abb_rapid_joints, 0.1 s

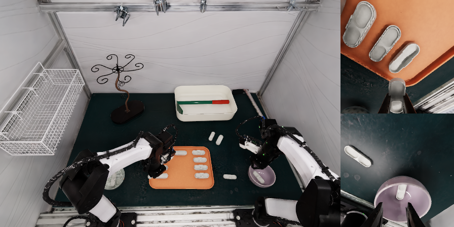R joints -5 72 53 -70 0 -40, 192 -324 109, 0 -1 -100, 57 -82 1, 33. L joints -43 89 58 -61 0 9, 182 136 73, -3 2 -100, -79 -61 1, 18. Camera -142 77 865, 65 -3 -76, -3 -100 1
T_ROB_R: MoveAbsJ [-5.0,72.3,53.0,-70.4,0.1,-40.1], vmax, fine, tool0;
T_ROB_R: g_MoveTo 33.5;
T_ROB_L: MoveAbsJ [-43.2,89.2,58.2,-61.1,0.2,9.3], vmax, fine, tool0;
T_ROB_L: g_MoveTo 17.9;

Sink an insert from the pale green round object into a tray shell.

T_ROB_R: MoveAbsJ [-13.1,69.2,50.2,-71.1,0.1,-45.2], vmax, fine, tool0;
T_ROB_R: g_MoveTo 32.9;
T_ROB_L: MoveAbsJ [-45.3,92.2,61.2,-59.4,0.3,21.3], vmax, fine, tool0;
T_ROB_L: g_MoveTo 12.1;
